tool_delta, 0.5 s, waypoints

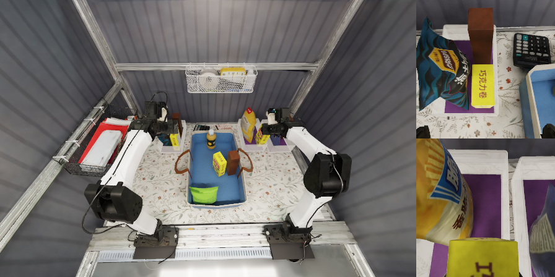R 352 620 579, -4 74 67, 100 3 4, 36. L -218 516 505, 1 71 71, 100 0 -1, 88. Camera 797, -1 77 63, 100 1 0

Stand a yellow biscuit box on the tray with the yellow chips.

R488502522499495500492 L500499501500500500501
